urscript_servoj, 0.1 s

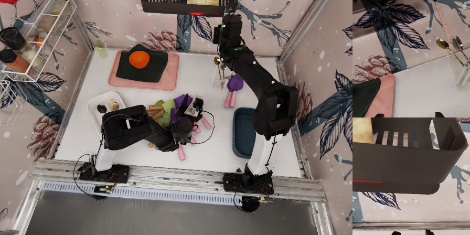R joints 20 113 100 -2 23 0, 589 -169 310, 96 -9 -25, -6 -99 11, 20. L joints -66 118 48 73 -58 20, 313 -44 163, 99 -13 2, -12 -94 -30, 40. Camera -131 -3 843, 45 2 -89, 7 -100 1
servoj([0.3484, 1.9776, 1.7535, -0.0371, 0.4096, -0.0050]) # right
rq_move(197) # right
servoj([-1.1455, 2.0546, 0.8303, 1.2795, -1.0140, 0.3500]) # left
rq_move(138) # left

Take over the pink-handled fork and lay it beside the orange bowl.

servoj([0.3980, 1.8420, 1.7300, -0.2069, 0.4293, 0.1127]) # right
rq_move(255) # right
rq_move(137) # left
